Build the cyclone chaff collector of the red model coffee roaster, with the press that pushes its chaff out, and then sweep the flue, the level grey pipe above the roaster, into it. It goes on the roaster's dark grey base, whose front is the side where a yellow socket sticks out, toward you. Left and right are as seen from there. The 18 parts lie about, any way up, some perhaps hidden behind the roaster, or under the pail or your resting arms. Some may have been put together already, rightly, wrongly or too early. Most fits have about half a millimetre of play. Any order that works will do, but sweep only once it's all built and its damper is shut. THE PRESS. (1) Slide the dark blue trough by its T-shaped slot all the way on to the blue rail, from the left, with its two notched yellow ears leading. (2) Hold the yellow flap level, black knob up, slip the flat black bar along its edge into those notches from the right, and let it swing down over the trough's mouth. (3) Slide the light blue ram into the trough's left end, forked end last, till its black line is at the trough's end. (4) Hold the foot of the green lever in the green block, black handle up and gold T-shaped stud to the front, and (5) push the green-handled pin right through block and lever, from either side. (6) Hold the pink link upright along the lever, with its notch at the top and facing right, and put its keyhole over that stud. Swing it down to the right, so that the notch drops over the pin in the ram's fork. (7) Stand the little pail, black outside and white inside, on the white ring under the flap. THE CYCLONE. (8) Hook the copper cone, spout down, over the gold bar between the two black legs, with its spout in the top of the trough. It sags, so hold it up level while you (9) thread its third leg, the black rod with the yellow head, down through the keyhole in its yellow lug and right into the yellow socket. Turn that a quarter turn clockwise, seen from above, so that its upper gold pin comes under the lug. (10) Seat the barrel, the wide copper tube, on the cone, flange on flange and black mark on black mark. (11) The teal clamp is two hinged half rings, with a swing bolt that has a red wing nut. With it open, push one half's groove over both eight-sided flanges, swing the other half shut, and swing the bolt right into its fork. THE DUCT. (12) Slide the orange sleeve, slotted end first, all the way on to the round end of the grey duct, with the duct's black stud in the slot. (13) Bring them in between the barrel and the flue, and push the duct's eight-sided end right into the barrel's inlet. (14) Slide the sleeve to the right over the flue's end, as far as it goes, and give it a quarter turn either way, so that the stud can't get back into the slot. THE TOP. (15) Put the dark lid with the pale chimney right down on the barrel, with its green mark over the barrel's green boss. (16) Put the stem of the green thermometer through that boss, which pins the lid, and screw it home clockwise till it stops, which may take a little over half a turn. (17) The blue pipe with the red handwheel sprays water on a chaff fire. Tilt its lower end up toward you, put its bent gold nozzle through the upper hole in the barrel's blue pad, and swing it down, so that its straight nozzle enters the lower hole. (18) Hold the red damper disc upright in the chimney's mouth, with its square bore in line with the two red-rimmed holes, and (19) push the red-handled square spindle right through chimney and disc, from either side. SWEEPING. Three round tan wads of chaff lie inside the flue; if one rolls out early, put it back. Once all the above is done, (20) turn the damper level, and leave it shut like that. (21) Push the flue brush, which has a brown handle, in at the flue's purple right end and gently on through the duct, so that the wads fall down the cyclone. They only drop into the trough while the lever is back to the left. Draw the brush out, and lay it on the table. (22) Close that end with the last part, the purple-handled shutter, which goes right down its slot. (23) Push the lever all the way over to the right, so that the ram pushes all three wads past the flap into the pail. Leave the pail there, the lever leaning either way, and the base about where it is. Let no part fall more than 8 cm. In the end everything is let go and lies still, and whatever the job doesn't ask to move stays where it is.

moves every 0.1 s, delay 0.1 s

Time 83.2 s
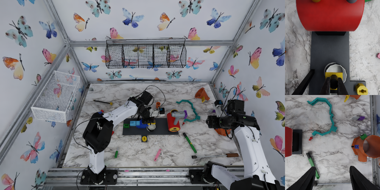C551 R600675342499588547600501500065 L518695354552586500501499400013

hold
L499500500
L497500500
L497500500
L497500500
L495500500
L494500500
L493500500
L493500500
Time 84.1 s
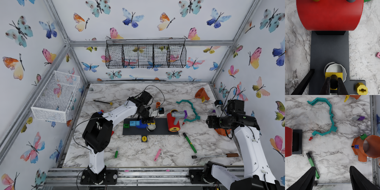C551 R600675342499588547600501500065 L517695354553585499501498400013

L493500500
L493501499
L493501499
L493501499
L495501500
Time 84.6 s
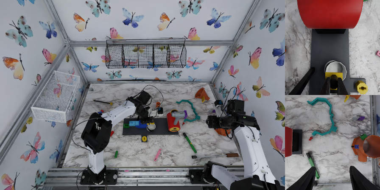C551 R600675342499588547600501500065 L515695354553585499501499400013

L495501500
L496501499
L496501499
L496501499
L496501500
L497501500
L498501500
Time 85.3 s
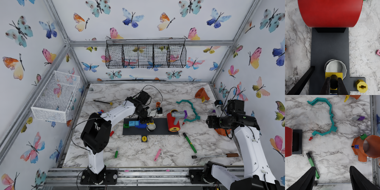C551 R600675342499588547600501500065 L515695354553585499501498400013

hold
hold
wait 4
L499500501501499500490
L497501500
L496501500
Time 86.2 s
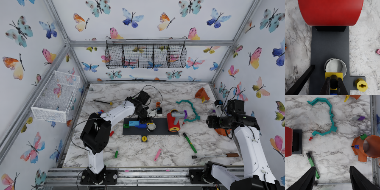C551 R600675342499588547600501500065 L514695354552586500502499400013

L497501501
L497500502
L497500502
L497500502
L498500502
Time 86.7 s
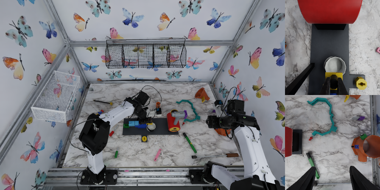C551 R600675342499588547600501500065 L513695353552586501502499400013

L499500502
L499500502
L499500502
hold
hold
hold
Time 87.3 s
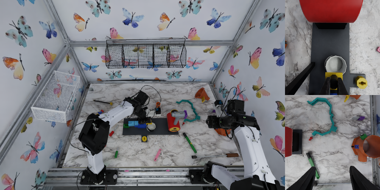C551 R600675342499588547600501500065 L512695354552586501502499400013

hold
L500500501
L500500502
hold
hold
L502500500
L502500500
L502500500
L502500500
L502500500
L502500500
L502500500
L502500500
L502500500
hold
hold
hold
L501500500
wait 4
L500500500499500500522
L500500500499500500522
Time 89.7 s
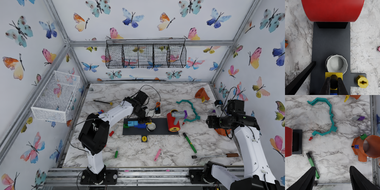C551 R600675342499588547600501500065 L511695354552586501503500400015

L500500500499500500517
hold
hold
hold
hold
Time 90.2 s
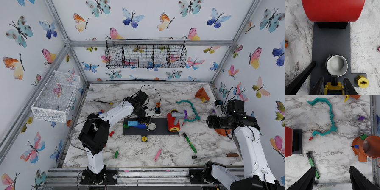C551 R600675342499588547600501500065 L512695354552586501502499400034

hold
hold
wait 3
L495491500
L489482500
L488479499
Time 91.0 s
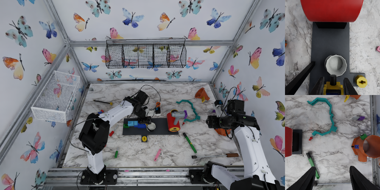C551 R600675342499588547600501500065 L511695354552586500502498400034

L487479500
L490483498
L493485497
L496486498503500499500
L497486499504500499500
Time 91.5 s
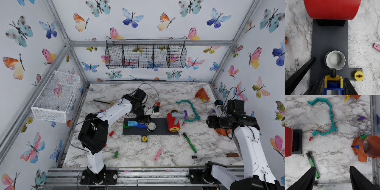C551 R600675342499588547600501500065 L509692354550586498503496400034

L497486500504500498500
L497486500504500498500
L497488500504500499500
L497495500
L498502500
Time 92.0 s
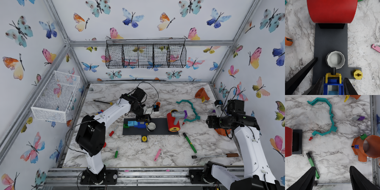C551 R600675342499588547600501500065 L509688354552585501502500400034

L498505500
L498505500
L498505500
L498505500
L498505500
L498505500
L499504500
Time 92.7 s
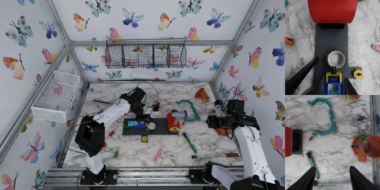C551 R600675342499588547600501500065 L508688354552585501502500400034

L500503500
L500502500
L500502500
L500502500
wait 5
L492502495498499508466
L483503491497498516466
L479501489497498520487
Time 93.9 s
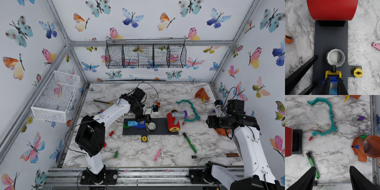C551 R600675342499588547600501500065 L506689353548588500503499400007

L479497491498498520500
L483492495502498522500
L485490500506498524500
L489493505509498524500
L490498508511498523500
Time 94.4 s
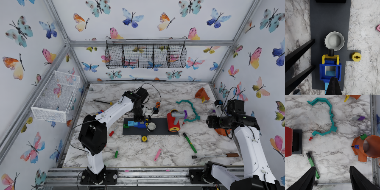C551 R600675342499588547600501500065 L500689352524597502504501400000

L490506507510498521500
L491510505509498518500
L496507504507498512500
L500505502505499507500
L502508502503499504500
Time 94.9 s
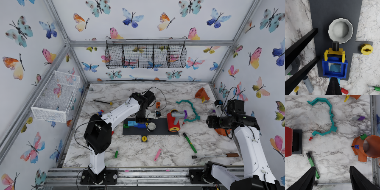C551 R600675342499588547600501500065 L497692353503599511502511401000

L504511501
L505510502501499500500
L504509501
L504507502
L503508501
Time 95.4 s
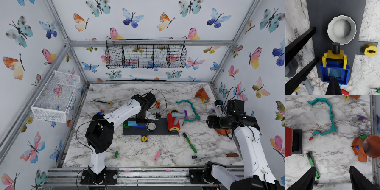C551 R600675342499588547600501500065 L497696354500599511502511401000

L504506501
L503505501501499500500
L503504501
L503503501
L503502500
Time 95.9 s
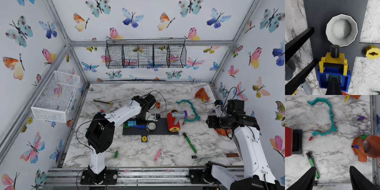C551 R600675342499588547600501500065 L497699354500599511502511401000

L502501500
L502500500
hold
L503500500
hold
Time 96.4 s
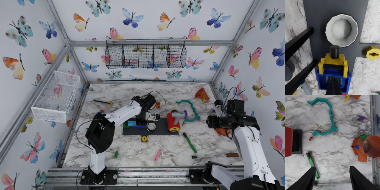C551 R600675342499588547600501500065 L497699354500599511502511401000

hold
hold
hold
hold
hold
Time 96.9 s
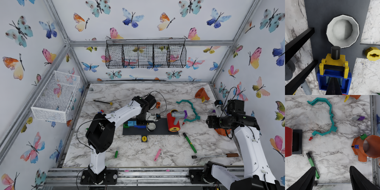C551 R600675342499588547600501500065 L497699354500599512503512401000

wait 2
L502499500
L504499499
L506499499
L507498500
L507497501
L507495502
L508494502
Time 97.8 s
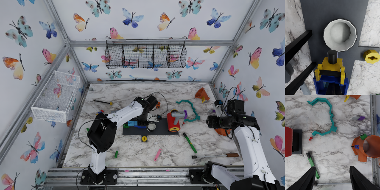C551 R600675342499588547600501500065 L499700353499599511503511401000

L509495502
L509495501
L509496501501501500500
L508496501
L508496501
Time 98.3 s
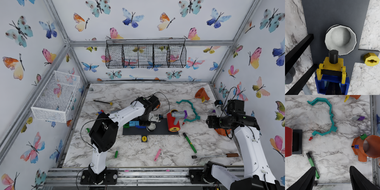C551 R600675342499588547600501500065 L502700353499599512502512401000

L508495501
L509495501
L508495501
L508495501501500497500
L508495501501500496500
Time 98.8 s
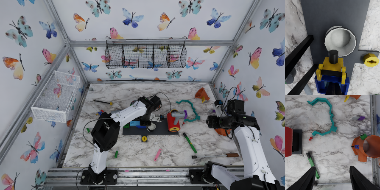C551 R600675342499588547600501500065 L502700353496599512502512401000

L508495501501501496500
L509495501501501496500
L508495501501501496500
L508495501501501496500
L508496501501501497500
L508496501501501497500
L508496501501501497500
L507496501501500497500
L500500500500500500500
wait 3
L497497500
L495494499500500499500
L492489498499500500500
L490484496498500501500
L491478497
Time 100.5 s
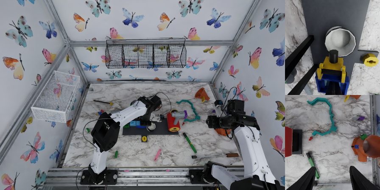C551 R600675342499588547600501500065 L503699353497599512502512401000

L490475498499499500500
L488480499
L483486497499499504500
L471487487498491505500
L461485477497483505500
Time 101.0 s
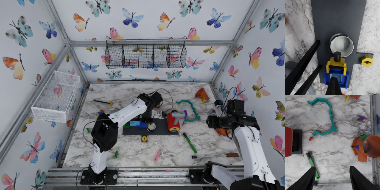C551 R600675342499588547600501500065 L506693354503599513503513401000

L452484469496476504500
L448486466495472505500
L449491466494470505500
L450496467493469505500
L450501467493468505500
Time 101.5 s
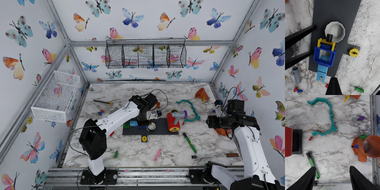C551 R600675342499588547600501500065 L497686344505599512530510405000

L450502468494467505500
L450505469494467504500
L450507469495467504500
L451512470495467504500
L454515471495468503500
